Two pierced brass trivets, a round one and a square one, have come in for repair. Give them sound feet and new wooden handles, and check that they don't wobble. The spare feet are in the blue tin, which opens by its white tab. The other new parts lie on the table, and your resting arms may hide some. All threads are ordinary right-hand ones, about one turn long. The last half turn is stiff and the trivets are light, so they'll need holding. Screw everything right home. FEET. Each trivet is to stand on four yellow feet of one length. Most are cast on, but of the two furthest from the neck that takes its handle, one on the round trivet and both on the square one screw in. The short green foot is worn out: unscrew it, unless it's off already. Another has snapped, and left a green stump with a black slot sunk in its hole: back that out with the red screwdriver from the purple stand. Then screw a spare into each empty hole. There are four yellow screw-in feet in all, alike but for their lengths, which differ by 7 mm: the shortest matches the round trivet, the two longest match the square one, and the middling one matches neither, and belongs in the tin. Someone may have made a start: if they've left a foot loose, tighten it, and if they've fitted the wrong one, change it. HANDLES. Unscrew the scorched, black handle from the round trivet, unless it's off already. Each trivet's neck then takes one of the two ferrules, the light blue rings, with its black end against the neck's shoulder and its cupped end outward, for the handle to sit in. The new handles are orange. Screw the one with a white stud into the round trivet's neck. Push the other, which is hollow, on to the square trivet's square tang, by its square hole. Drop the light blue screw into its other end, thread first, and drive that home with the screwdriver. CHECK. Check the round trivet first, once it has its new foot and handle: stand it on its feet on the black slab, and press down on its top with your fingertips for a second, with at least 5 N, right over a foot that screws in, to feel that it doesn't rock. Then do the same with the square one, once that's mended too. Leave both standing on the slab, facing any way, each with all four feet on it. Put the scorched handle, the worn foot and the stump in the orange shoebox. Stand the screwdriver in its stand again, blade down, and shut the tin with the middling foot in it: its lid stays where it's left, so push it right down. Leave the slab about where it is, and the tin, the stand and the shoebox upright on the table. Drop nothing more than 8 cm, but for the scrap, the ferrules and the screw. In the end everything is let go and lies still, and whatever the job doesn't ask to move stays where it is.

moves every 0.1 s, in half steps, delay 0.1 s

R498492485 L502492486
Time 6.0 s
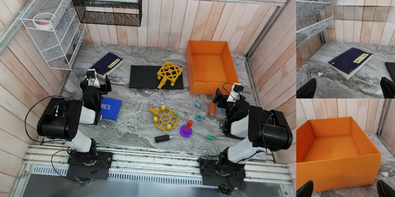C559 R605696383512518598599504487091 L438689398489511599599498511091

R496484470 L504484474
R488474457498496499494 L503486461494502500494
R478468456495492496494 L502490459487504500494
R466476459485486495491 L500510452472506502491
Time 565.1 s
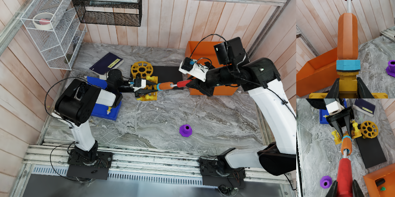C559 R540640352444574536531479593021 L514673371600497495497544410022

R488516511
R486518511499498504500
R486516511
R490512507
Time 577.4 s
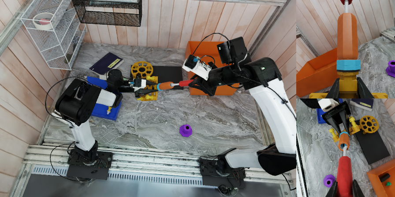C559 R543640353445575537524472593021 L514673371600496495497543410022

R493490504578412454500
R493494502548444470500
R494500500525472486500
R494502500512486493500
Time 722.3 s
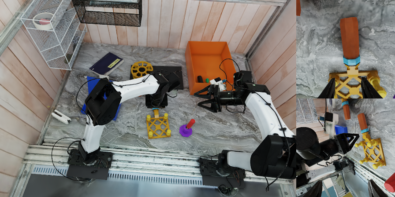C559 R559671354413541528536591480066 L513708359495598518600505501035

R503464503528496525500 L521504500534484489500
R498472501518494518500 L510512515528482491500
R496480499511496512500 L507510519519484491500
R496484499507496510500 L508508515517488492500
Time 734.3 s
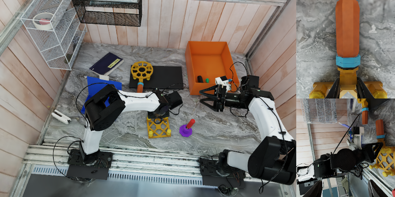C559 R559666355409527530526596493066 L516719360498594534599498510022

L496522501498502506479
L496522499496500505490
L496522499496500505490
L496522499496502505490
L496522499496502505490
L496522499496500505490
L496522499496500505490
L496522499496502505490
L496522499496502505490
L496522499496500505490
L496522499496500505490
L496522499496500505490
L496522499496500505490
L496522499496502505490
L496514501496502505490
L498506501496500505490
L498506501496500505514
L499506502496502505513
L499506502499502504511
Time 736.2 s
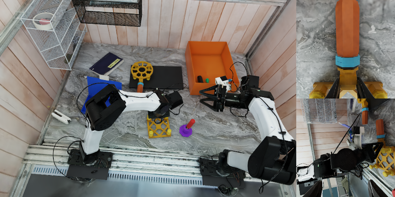C559 R559666355409527530526596493066 L516720360497594534600500510033

L501496502
L503488503
L503488503
L503494505
L503498505
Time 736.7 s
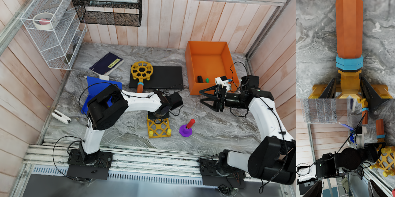C559 R559666355409527530526596493066 L515721360496594533600501509034

L503504505
L502508507
L503508505
L501508504
L499508504
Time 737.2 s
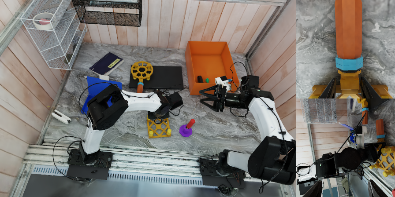C559 R559666355409527530526596493066 L516721361496594533600501509034

L497508503
L498508501
L498508501
L496506499499498502466
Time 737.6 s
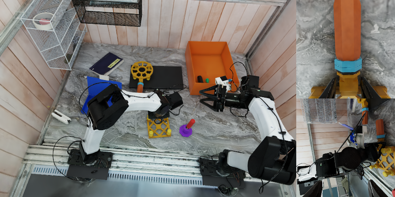C559 R559666355409527530526596493066 L516721361496594533600501509034

L496504499499498502466
L496502499499500502478
L496502499500500500478
L498502499500500500478
L496502499
L494502498
L494502498
L494502498
L496502499
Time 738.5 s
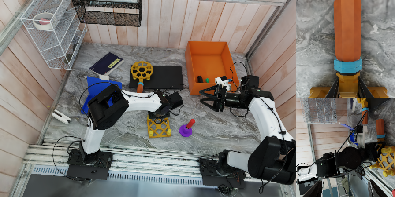C559 R559666355409527530526596493066 L516721361497594534600500509022

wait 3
L498482499
L498462499
L498410499
L498358499
L505340504499522483490
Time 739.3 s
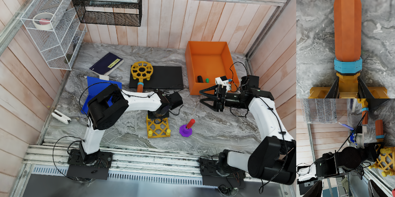C559 R559666355409527530526596493066 L514718360492595531599505509022

L513340506501544463490
L506368500504570451490
L514400496509588447490
L531420494525600445490
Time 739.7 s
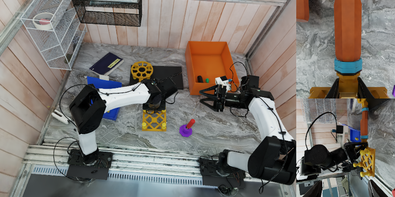C559 R559666355409527530526596493066 L509701361512595530599491488022

L554418501537606438490
L564404508555606433490
L571388515568604430490
L572378517583600431490
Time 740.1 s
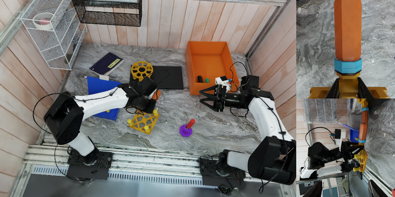C559 R559666355409527530526596493066 L506701360542586527581477446022

L572370519593598433490
R493498494497500503500 L570366518602594436490
R484496489494502505500 L566358517610590439490
R465492477491504510500 L562352516618584441490
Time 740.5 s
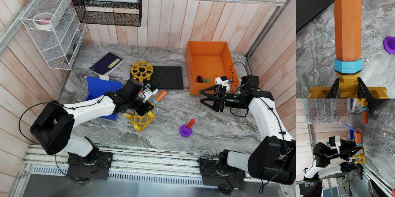C559 R559667354409527530525596490066 L508699361568567528548487414022

R449484468490504514500 L557346513625580443490
R437476467489506517500 L551342511633574445490
R434472476486510519500 L546340507639572447490
R428470483484514520500 L541344504642566450490
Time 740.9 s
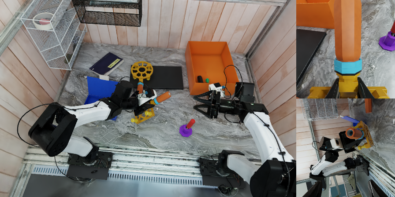C559 R548667345406523526519597483066 L510693363586543528520523405022

R426466491483518522500 L535352500645562455490
R438466511489520517500 L531358494645556459490
R456470529496520513500 L526358491647552462490
R469474543503520509500 L520364487638544463490
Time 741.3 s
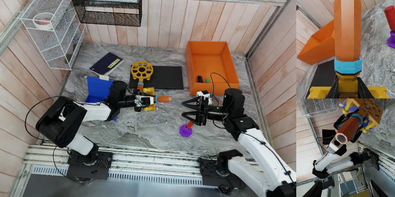C559 R537666340405520525513595472066 L512687365595520523504566425022

R472482540506516508500 L515372484627538466490
R481484530508514507500 L513386479602532472490
R493480523511512505500 L511398478585526475490
R499478518513510504500 L510408480564520479490
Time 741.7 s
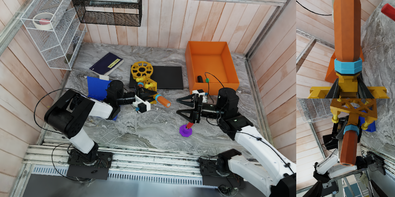C559 R533666344406520528511595469066 L513680365599505516502589455022

R500478515512508503500 L509418484549516481490
R499480510512506503500 L508426488541514483490
R499480510512504503500 L507428490534512483490
R500482508510502503500 L509432492532510484490
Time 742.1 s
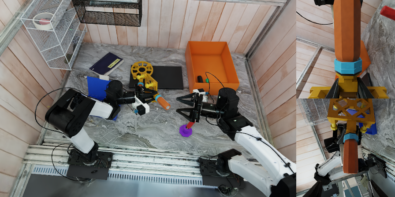C559 R533666345407519531510595471066 L513679365599502513503593462022

R501486504508502502500 L509434492529510486490
R499490502 L508436494527508485490
R500494500 L506446495524506488490
L504460495517504491490
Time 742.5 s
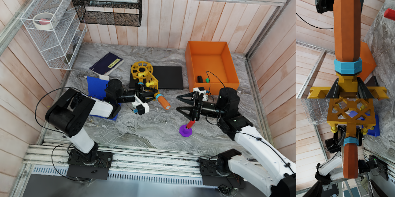C559 R533664345407517532509596474066 L514673364600497509506595470022

L501476496510502495490
L501486498
L501492498
L500496500
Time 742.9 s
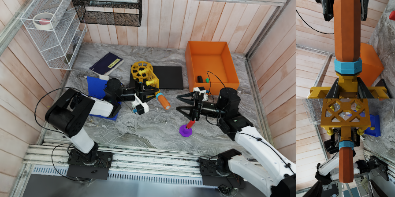C559 R533664345407517532508596474066 L514671363600494507508597475022

hold
hold
L499504502
L499504502
L499504502
L499504502
L499504502
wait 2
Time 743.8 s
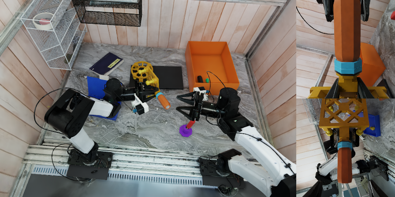C559 R533664345407517532508596474066 L514670364599494508508597476022

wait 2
R484502506499498502500
R467504511
R453506517501498502500
R453502524505502504500
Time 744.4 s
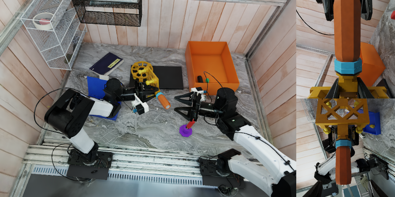C559 R528666345406518528510596472066 L514670364599494508508597475022

R470490524508504507500
R476486524508506507500
R478486525509506505500
R482490518505504504500
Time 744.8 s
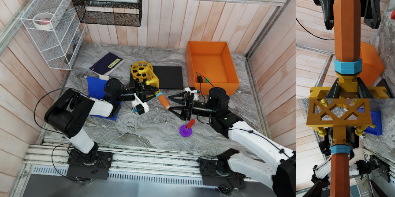C559 R524667347406517529509596473066 L514670364599494508508597475022

R482488518505504504500
R484484518507504504500
R480484519507504504500
R480484519505504504500
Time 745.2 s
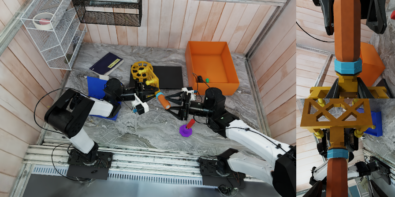C559 R521668347406518529510596473066 L514670364599494508508597475022

R480480519507504504500
R482478520507502506500
R484478518507502506500
R489478517507502506500
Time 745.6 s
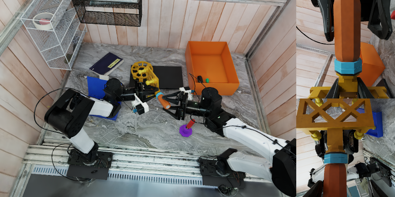C559 R519669348406518529510596473066 L514670364599494508508597475022

R492478514507502504500
R494476513507502504500
R495480511505502504500
R495482511505502504460
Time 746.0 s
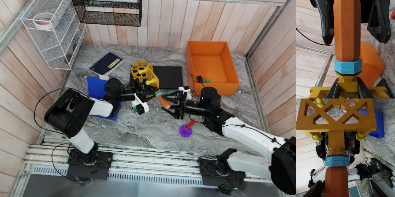C559 R518668349406517530509596473066 L514670364599494508508597475022

R497482510505502504460
R497484510505502504460
R498496506502500501472
R498496506502500501473
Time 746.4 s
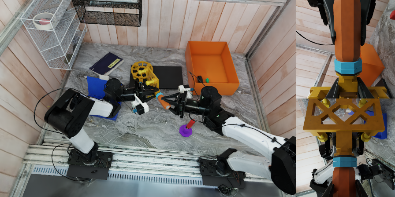C559 R518667350406516530508596475028 L514671364600494508508596475022

R499496504502500501473
R501496502
R501496502
R501496502
R501496502
R499496502
R500496500
R500496500
R499496502
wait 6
L502498501500500500514
L502498501500500500510
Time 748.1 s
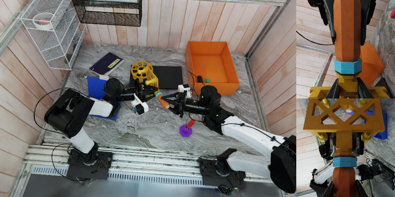C559 R517666350406516530508597475028 L514671364599494509508596475022

L502498501500500500509
R501498496 L499504502
R502498494 L499506504
R502498494 L499506504
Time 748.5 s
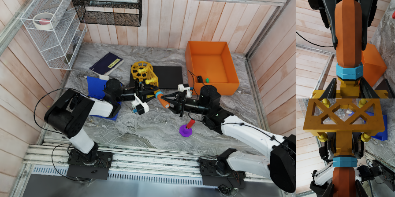C559 R517666351406516531508597475028 L514670364599493508509597477032

R502498494 L499506504
R501498496 L499506502
R501498496 L482508499
R503498497 L465508498
R501500496 L450510494
L443516489
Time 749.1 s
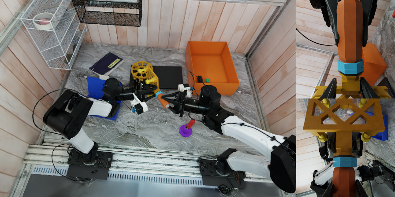C559 R518666351406515531508597476028 L511669365599493509509597477032

R501504498 L440518484495504503500
L441518481493506502500
L429522485491508502500
L419526493491508502500
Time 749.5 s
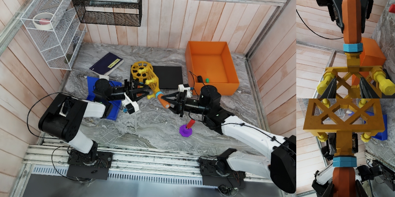C559 R518666351406516531508596475028 L501669365599493511509597480032

R512498493 L405532524490508505500
R524498490 L402542548487508509500
R528502496503502497490 L404546572476506510492
R525508507506506493490 L406540585471502508492
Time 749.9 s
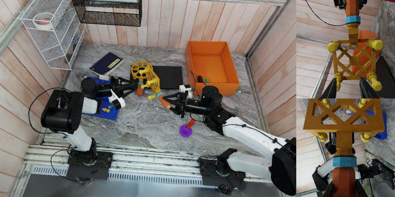C559 R520666350406515532507597475028 L484672375599495515508597479029

R525534536517518472490 L435534558455498503492
R529558563527530452490 L459534532442492500500
R536574592536538427490 L483538509432488499493
R539578614543542411490 L485532508435484502495
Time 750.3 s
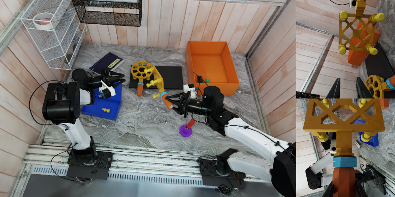C559 R524673355413527541521596481028 L475673384598499520508593464019

R542574621545536397490 L482534518428472504493
R543574617545528388490 L475544528417464507500
R545574609539518380490 L467556534400452508494
R548574606534512377490 L461560534389444509500
